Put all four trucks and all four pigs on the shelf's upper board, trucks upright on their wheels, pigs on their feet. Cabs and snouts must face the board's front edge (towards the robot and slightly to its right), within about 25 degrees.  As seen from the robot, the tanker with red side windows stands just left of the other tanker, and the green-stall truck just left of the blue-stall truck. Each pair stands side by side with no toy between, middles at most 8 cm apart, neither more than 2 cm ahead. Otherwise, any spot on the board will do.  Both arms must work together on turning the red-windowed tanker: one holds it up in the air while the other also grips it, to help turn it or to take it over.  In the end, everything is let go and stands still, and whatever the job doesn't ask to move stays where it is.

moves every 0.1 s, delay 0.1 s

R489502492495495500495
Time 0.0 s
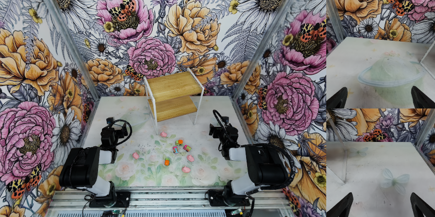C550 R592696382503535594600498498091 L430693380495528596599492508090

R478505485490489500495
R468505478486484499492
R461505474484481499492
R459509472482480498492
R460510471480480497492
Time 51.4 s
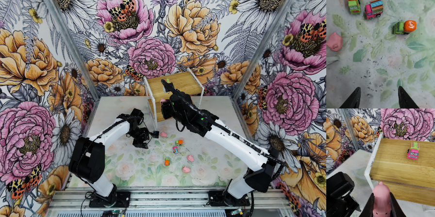C550 R504628371458541581589502545023 L483698347542591496490501401051

R515494521499511497500 L533500481498507493500
R514498512499508497500 L534500485498507493500
R514501504499505498500 L538500486498508492500
R512501502499504498500 L544501485498510492500
R511501502499504498500 L538502487497508493500
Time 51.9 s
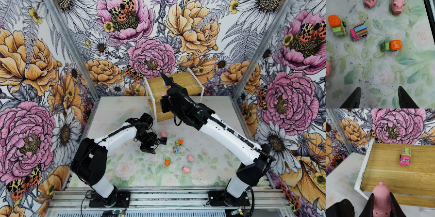C550 R505627376464541584592501539023 L496698339546588490476502403051

R511501502499503498500 L539504493496508493500
R510500502499503499500 L544504499496509492500
R507498501 L552503501497511491500
R504497499 L544500501498509492500
R501496498 L543499503497510491500
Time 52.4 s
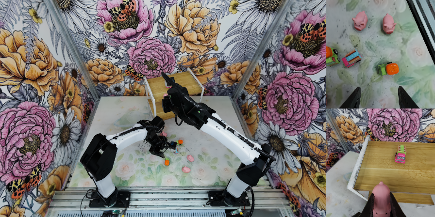C550 R508628377468543584594500535023 L510701336548586482464500407051

R501496499 L545500506496511491500
R500496499 L552503509495514491500
R500496499 L540504503495512493500
R500496499 L536505500494513493500
R500497499 L531504500494513493500
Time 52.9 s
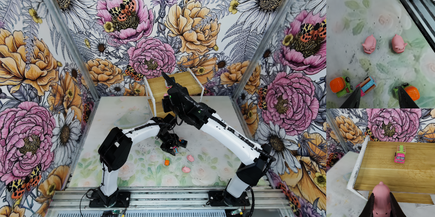C550 R508628377468543585594500535023 L525702339551582474453501412051

R500497499 L534505503494513492500
R500498499 L530507501494512493500
R500498499 L522506496494510494500
R500498499 L518506495493510494500
R500498499 L516506494493509494500
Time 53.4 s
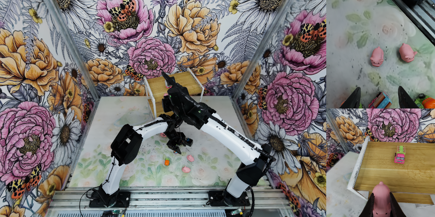C550 R508627377468543585594500535023 L534704342552579466444502417051

R500498499 L516507495493509495500
L514508493493508495500
L514508493493508495500
L514508493493508495500
L514508494493508495500
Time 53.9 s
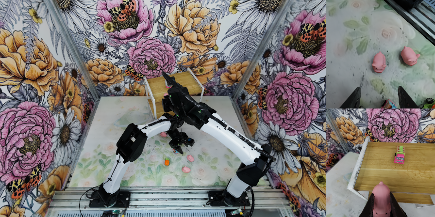C550 R508627377468542585594500535023 L537706342552575460438502422051

L511507493494506496500
L508505492494505497500
L506503493495503497500
L506503494495503497500
L506504495495502497500
